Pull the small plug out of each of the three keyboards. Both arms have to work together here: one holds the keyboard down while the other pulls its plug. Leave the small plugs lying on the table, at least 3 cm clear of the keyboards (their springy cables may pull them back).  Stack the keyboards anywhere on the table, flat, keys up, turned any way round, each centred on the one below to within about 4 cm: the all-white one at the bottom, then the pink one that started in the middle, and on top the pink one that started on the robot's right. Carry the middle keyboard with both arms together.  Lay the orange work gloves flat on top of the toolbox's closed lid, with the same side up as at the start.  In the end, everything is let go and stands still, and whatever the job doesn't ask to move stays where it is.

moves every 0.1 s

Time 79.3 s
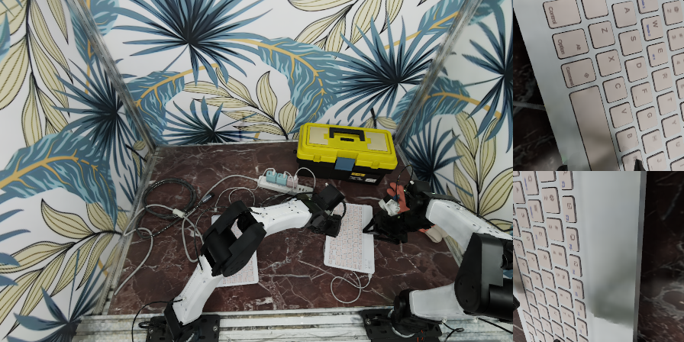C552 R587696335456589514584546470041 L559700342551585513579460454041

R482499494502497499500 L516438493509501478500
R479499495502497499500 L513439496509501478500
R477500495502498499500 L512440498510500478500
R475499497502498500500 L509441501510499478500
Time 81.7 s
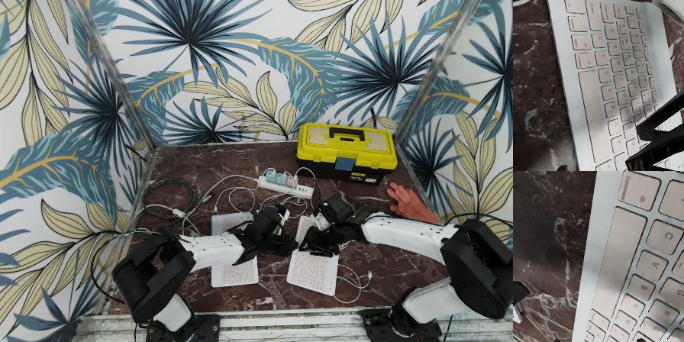C552 R533701324446584498584553490041 L523696328566571524573446458041

R516517526509508488500 L476518517503492506500
R519517522508508488500 L475521515502491508500
R521516520507508487500 L475521514501491508500
R523515518507508487500 L474520513501491509500
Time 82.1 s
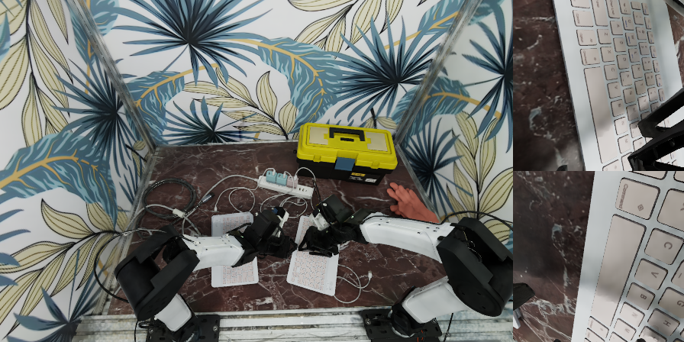C552 R533702325447585498584553490041 L522699328566571524573446458041

R523515518507508486500 L474520513501491509500
R524515517507507486500 L474521512501491510500
R524514517507507486500 L475521512501491510500
R523513517507507487500 L475518514501491509500
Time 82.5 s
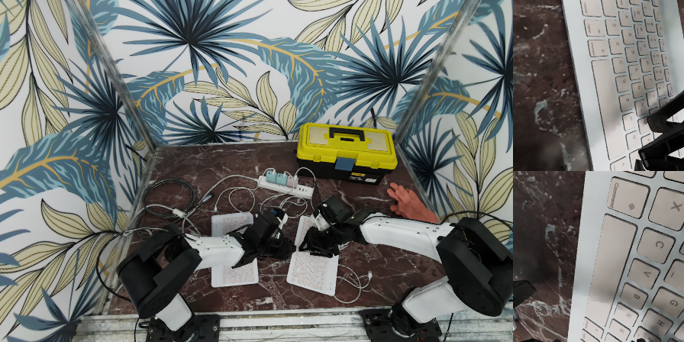C552 R533703324448585498585552489041 L522701327566572523574447458041

R523513517507507487500 L476515515501491508500
R522512518507507487500 L476514515501491508500
R522511518507507487500 L477514515502491508500
R522511518507507488500 L476514515502491508500
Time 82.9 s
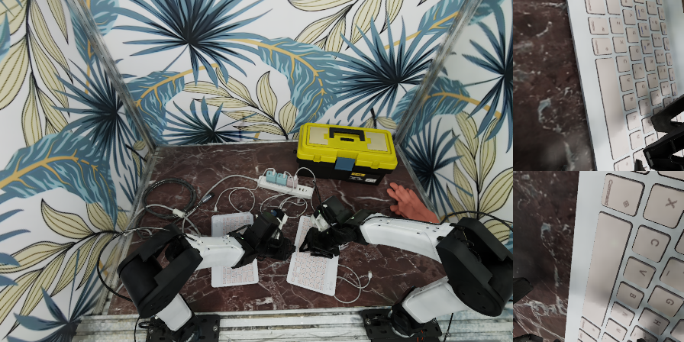C552 R534703324448586498585551489041 L521702327564573524575448459041

R521511518507507488500 L479512513501492507500
R520510517507506488500 L484508510501494506500
R518509515506506489500 L491505505501497504500
R515508513505505491500 L496503501
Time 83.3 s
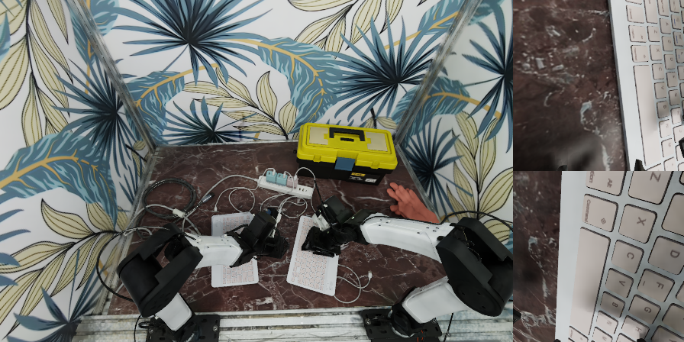C552 R536704326453588502587547488041 L516704330559575529580452463041

R512506510504504493500 L498502500
R508505507503502495500 L499501499
R505503505502501496500
R505503504502501497500
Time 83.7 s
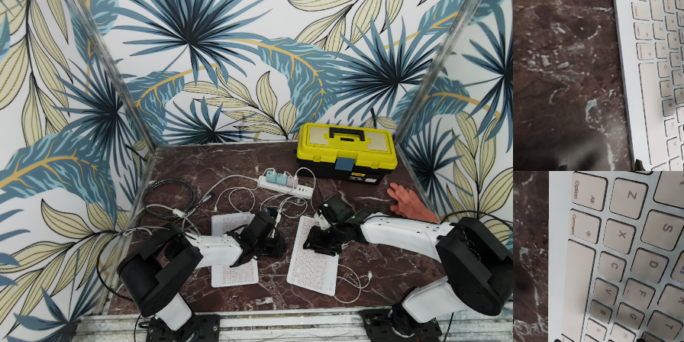C552 R538705327455589504588545487040 L516704330558576529580453463041

R504503504502501497500
R504503503501501497500
R504503503
R503503502
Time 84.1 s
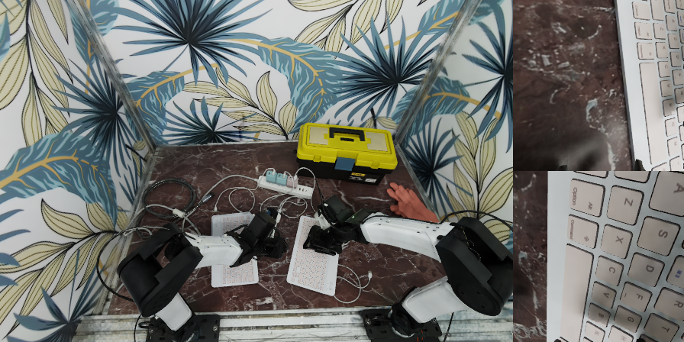C552 R538705328456589506589545487040 L516704330558576529580453463041

R503502501
R502502500
R502502500
R502502499
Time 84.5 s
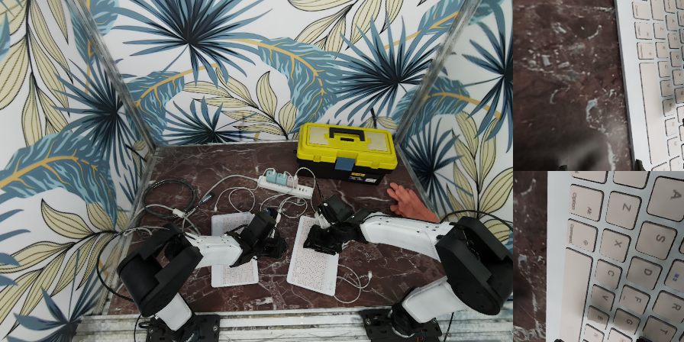C552 R538705328456590506589544487040 L516705330558576529580453463041

R502502499
R502502499
R502502499
R502502499
R502502499
R502502499
R503497498 L501495500
R505491498 L502491500499500500500
R514484495499503499504 L508485500491502502505
R520477491499505500500 L516477501484505503505
R524474486499506503512 L524474502479507504512
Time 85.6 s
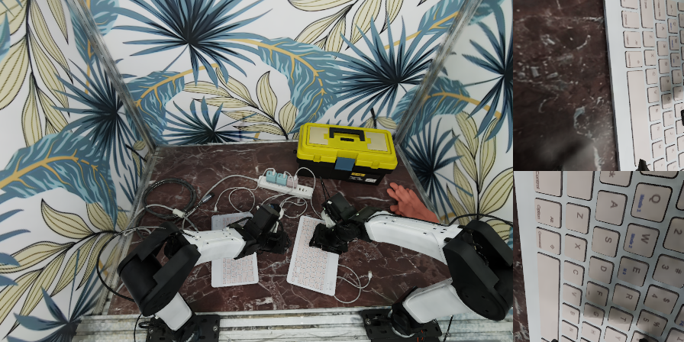C552 R543704329462592508591539483043 L518701332557579524581453465045

R521475483499505506510 L522486495476508506510
R513482483498503506506 L510503484477507508505
R508487484498501506510 L504509479478506508509
R504489485498500507510 L503506481480506507509
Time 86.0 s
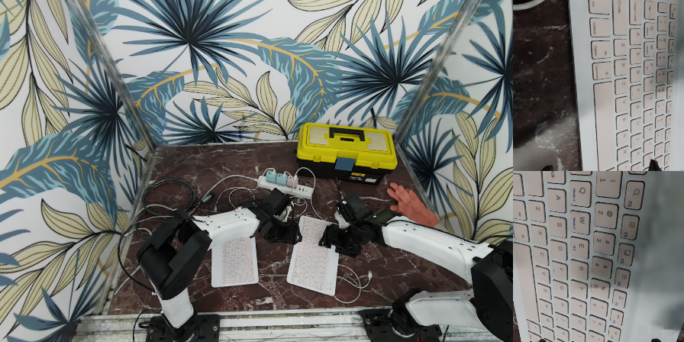C552 R553700326465593511590537476060 L525697333554584505581450470060

R504489487499500508506 L508500488483505505505
R502487489499500508500 L509498491486505503500
R498487490500499508500 L507498490488504503500
R494488491500498509500 L503500490490503502500
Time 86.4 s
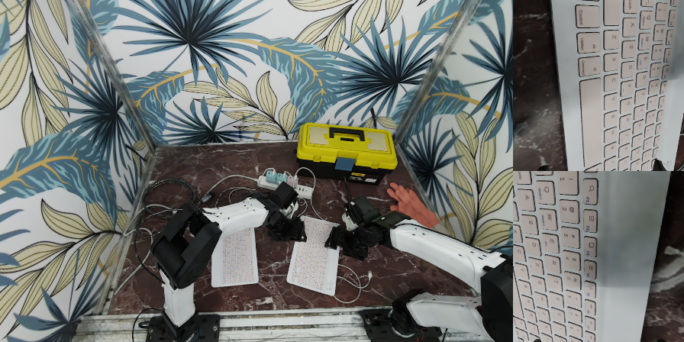C552 R557700325466593512589536473063 L528697332551586494582449473062

R493490491500498509500 L503500492491503502500
R494491492500498509500 L505500493491503502500
R495492492500499509500 L507500495491503502500
R494491492501499509500 L507500495491503501500
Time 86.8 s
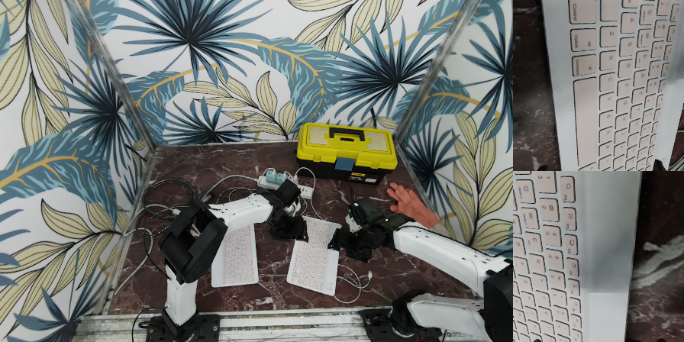C552 R560701324467594512589535471063 L529697332550586489582449474062

R491490493501498509500 L504500493492503501500
R488489495501497509500 L502500493494502501500
R487489496501497509500 L501499494496502500500
R487489496501497509500 L501498495497501500500
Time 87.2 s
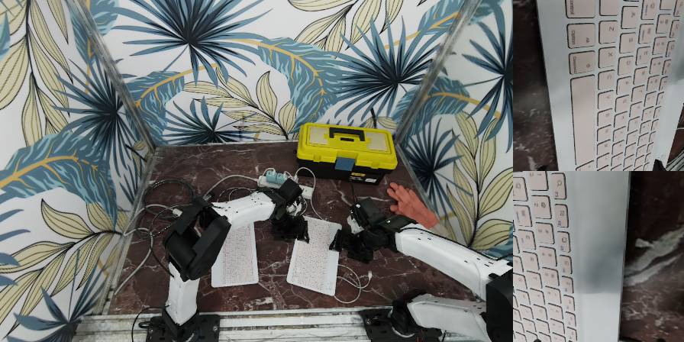C552 R561701323467594512589535471063 L530698332548586485583449475062

R487489496501497509500 L502498496497501500500
R487489496501497509500 L502498496497501500500
R488490496500498509500 L502498496
R490493496499498507500 L501500497
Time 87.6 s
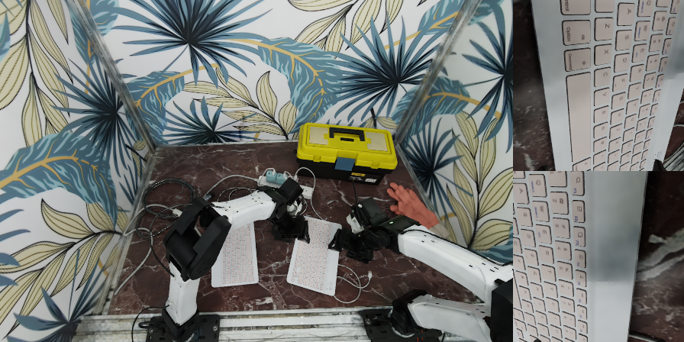C552 R559699323463592513588539472063 L530697331548586483582449476062

R492497497499498505500 L500501498
R495499498499499503500
R498499499
hold
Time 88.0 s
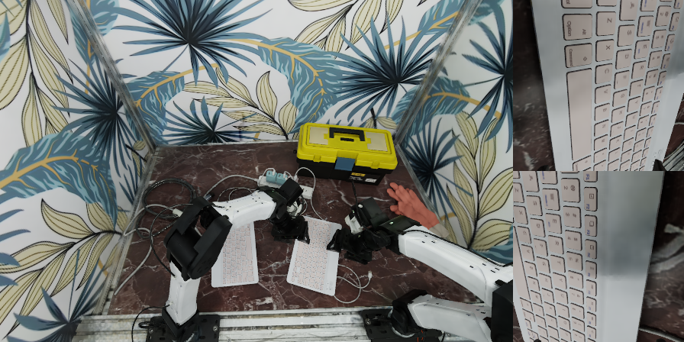C552 R557698322459591511586542473063 L530698330548586482583449476062

hold
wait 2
R500506501 L501505499
R499511501 L502510499
R499511501 L502510499
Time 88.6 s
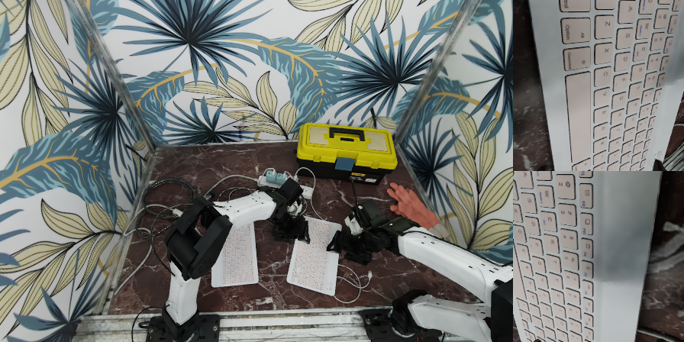C552 R558700321459591511586542473063 L530698331548586482582448476062

R498512503 L501513499
R498511505 L499514498
R498513504 L499516497
R498511504 L498515496
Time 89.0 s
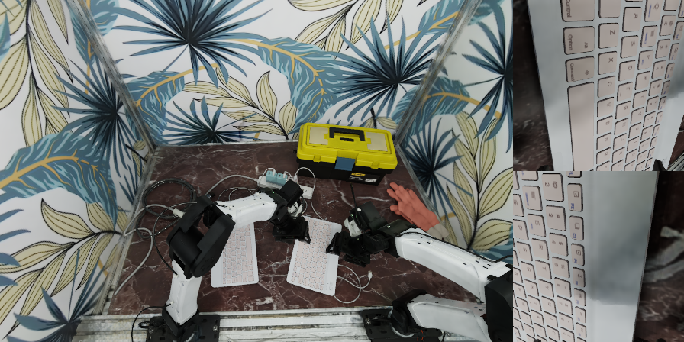C552 R558702321459591511586542473063 L531700331549585483582448476062

R498510504 L498515496
R498510504 L498514496
R498509503 L498513496
R498508503 L498512495
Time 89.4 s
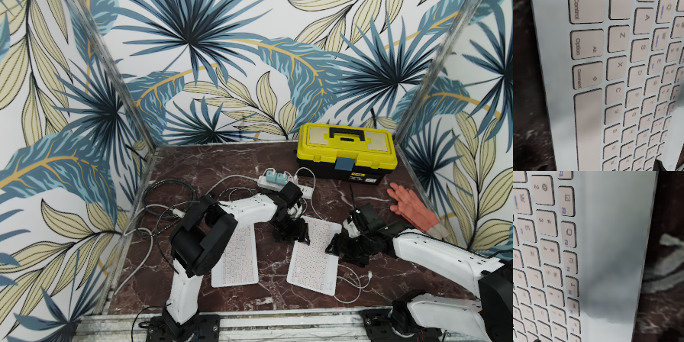C552 R557705322459590511586543473063 L531703332549585483582448476062

R498507503 L498511495
R498506502 L498509495
R499505501 L498509495
R499504501 L498508495
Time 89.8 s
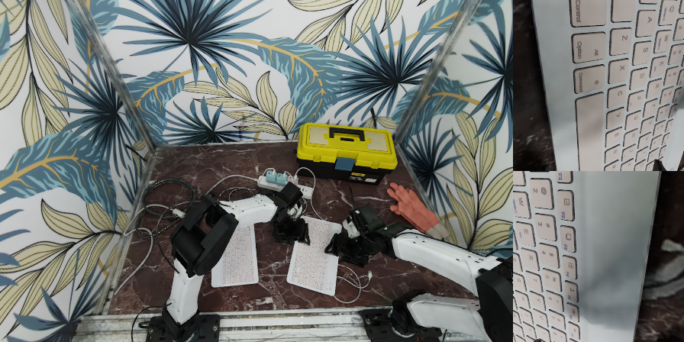C552 R557705322459590512586543473063 L531703332549585483582448475062

R499504501 L498508495
R499504501 L497508495
R499503500 L497507495
R500502500 L498506495
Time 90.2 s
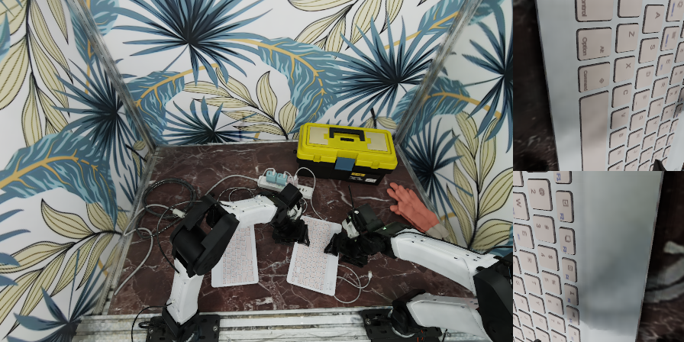C552 R557706322459590512586543472063 L531704331549585483582448476062

L499504497
L499503498
L499503498
L498503498
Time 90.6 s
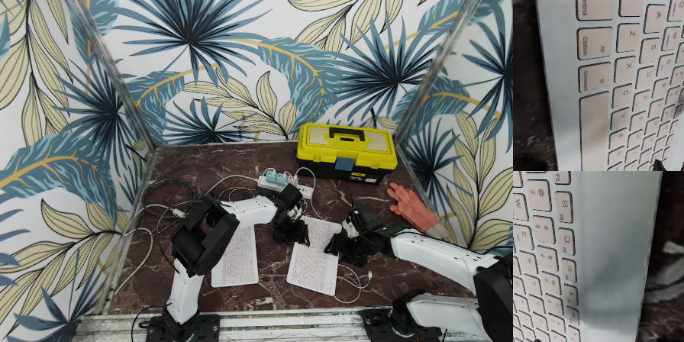C552 R557706322459590512586543472063 L531704331549585483582448476062

L498503498
L498503498
L498503498
L498503498
L498503498
L498503498
L498503498
R497502501 L501503496
R494503501 L503503494
R494503501 L503503494
R495503502 L502503495
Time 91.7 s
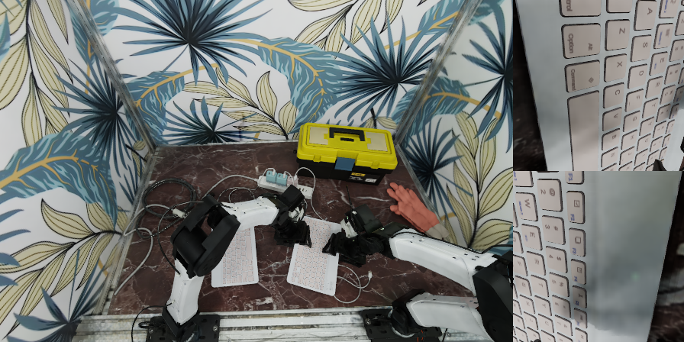C552 R555706322459590513586543473063 L532704330550585483582448476062

R497503501 L500503497
R498503500499499499495 L500503497499500501495
R499503500499499499495 L500503497499501501495
R500503500499499499479 L500503497499501501479
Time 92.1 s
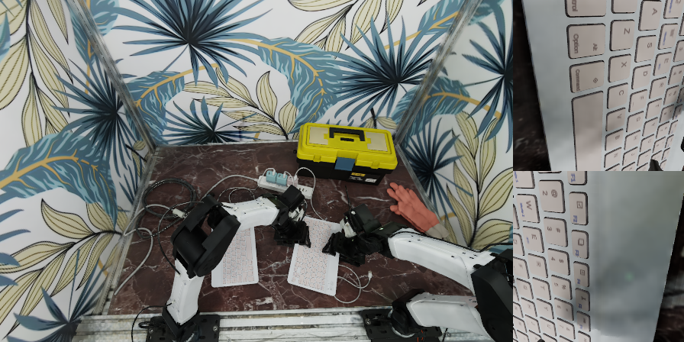C552 R556706323460591512587542472054 L532705330548586484583449476054

R499502500499499500481 L501503497499501500482
R496500501500499502490 L503500496498501499490
R492498502500498504500 L507498495498502497500
R492497502500498504500 L507498495498502497500
R492497502500498504500 L507497495498502497500
R492498502500498504500 L507497496498502497500
R492497502500498504500 L507498496498502497500
R492497502500498504500 L506498496498502497500
R492497502500498504500 L506498496498502497500
R492497502500498504500 L506498496498502497500
R492497502500498504500 L506498496498502497500
R492497502500498504500 L507498496498502497500
R492497502500498504500 L506498496498502497500
R492497502500498504500 L507497496498502497500
R490490510503498506500 L512489497499503494500
R488482518506497507500 L518481499500503491500
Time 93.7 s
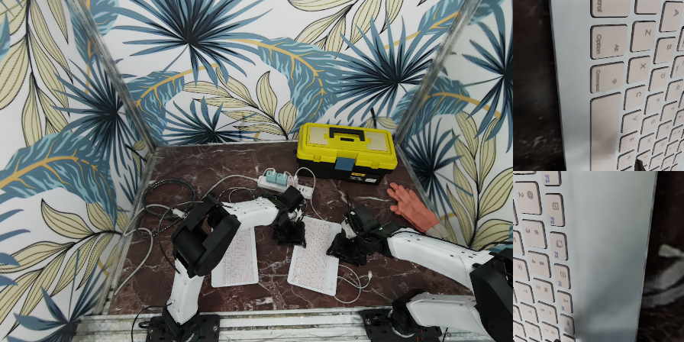C552 R557707322463592512588539471041 L530706331546587485584451477041

R488478518506497507500 L519476499500503491500
R487475517507497508500 L519472500500503491500
R483471518507497508500 L516467502501503492500
R481468519508497509500 L514463505501502492500
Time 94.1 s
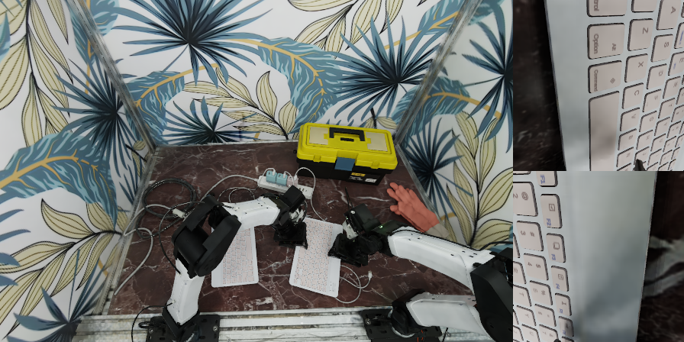C552 R558707321465593509589536471041 L531705329546587482584451477041

R476466520509497510500 L509462506502501492500
R472466520510497510500 L505461506502500491500
R465467520511496511500 L499460506503500491500
R460467522511496511500 L494457507504499489500
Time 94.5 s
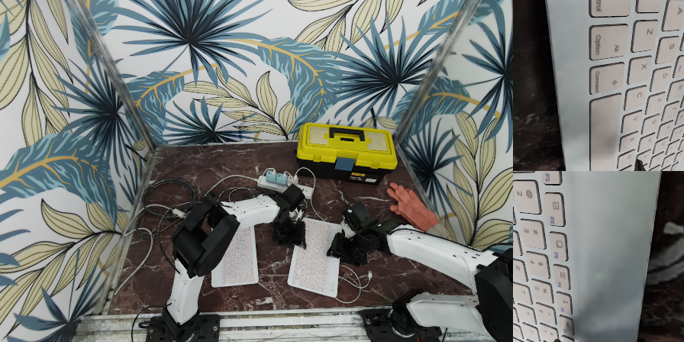C552 R556704320466594508590535472041 L529703329544587480585452479041

R454468523511495512500 L489456508505498488500
R450470523510495513500 L487458509505498488500
R446474523509495513500 L485461510506498488500
R444476522509495513500 L483464510506498489500
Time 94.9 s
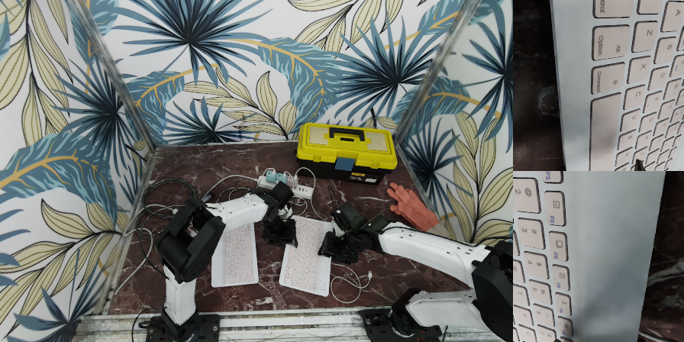C552 R548703321466594507591535477041 L521700328546587481586451483041

R440475523509495514500 L479467510507497489500
R438475524509495514500 L477468511507497489500
R437474525509495514500 L476470512507497489500
R437474525509495514500 L476472512507497490500
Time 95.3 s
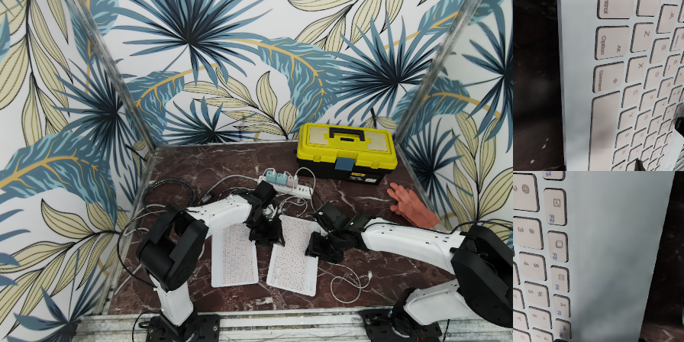C552 R538703321466594505592535481041 L511698329548586484586450488041

R437474524509495515500 L475475511507497491500
R436474524509495515500 L474477509507497491500
R436474523509494515500 L473479508507497492500
R436474522508494514500 L472480507507498492500
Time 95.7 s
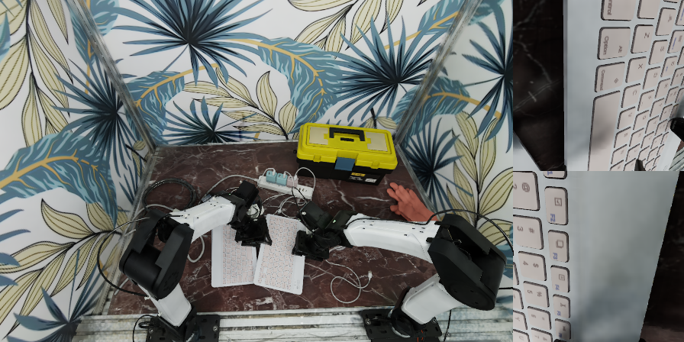C552 R528704322465594504592535485041 L501698329549586486586450492041

R437475521508494514500 L472481507507498493500
R437475519507494514500 L471483506506498493500
R438476518507494514500 L471483505506497494500
R438476516506494513500 L470484504505497494500
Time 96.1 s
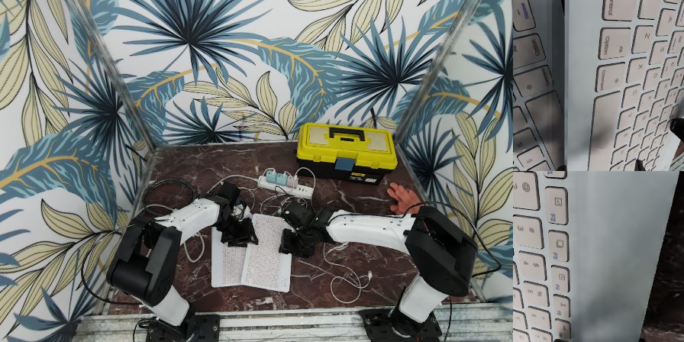C552 R516704325465593503593536490041 L489698330550586490586449497041

R438476516506494513500 L470484503505497495500
R439477515506494513500 L470485502505498495500
R439478514505494512500 L470486501505498495500
R439479513505493512500 L469488500504498495500
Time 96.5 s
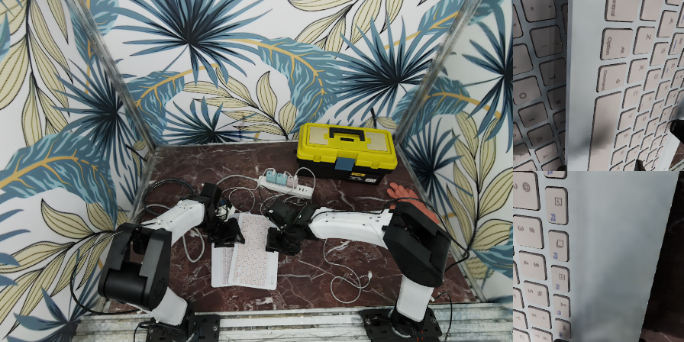C552 R507704326464593502593536494041 L479698331550586493586450500041

R439479512504493512500 L470490499504498495500
R441479511504493512500 L472491497504498495500
R444478511504494512500 L476493496504499495500
R445478510504494513500 L479494497504500494500
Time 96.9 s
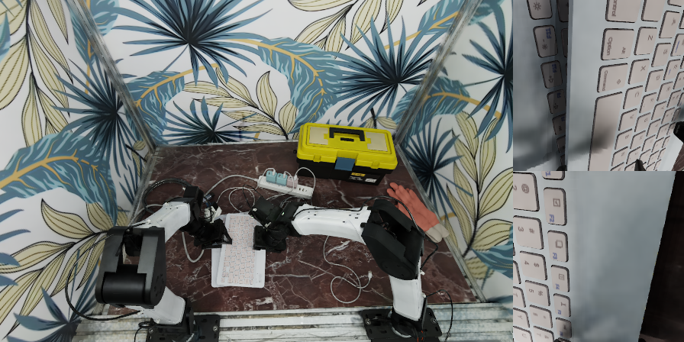C552 R495705329464593500593536498041 L467700331551586498586450504041

R449477510504494513500 L484495497503500494500
R451477509504494514500 L488497496502500494500
R456478508504494514500 L494499495501501494500
R458478507504494514500 L498500494500501494500
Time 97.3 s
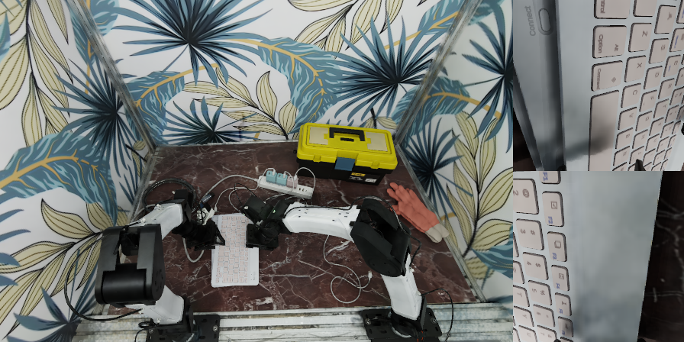C552 R490705330464593500593536499041 L462702331551586499586449504041

R461478506504494514500 L501499496501501493500
R462479507504495515500 L503498496501500494500
R472487505503496511500 L499502496500500497500
R481496504502497506500 L494505495499500501500
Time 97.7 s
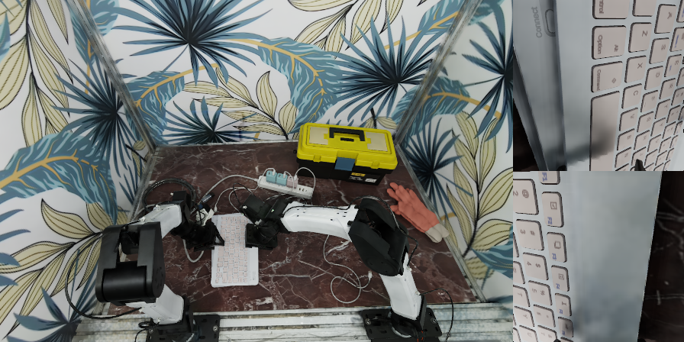C552 R490706330464593500593536499041 L462703331552585500585448504041

R490500503501497503523 L489505495499499503523
R499503502500498500523 L484506494499499505523
R507497502500499498513 L478504494498499509514
R514493502500499496500 L471503494498499513500
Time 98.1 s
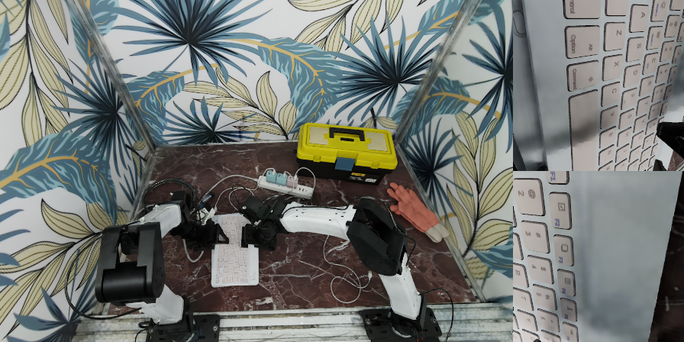C552 R489706331464593500593536500063 L464701331558582500582442503063

R515476502500499497500 L470487494498499512500
R513458502500499500500 L470471495498499511500
R509457504 L474472495499499510500
R503461507502499503500 L481478494500500508500
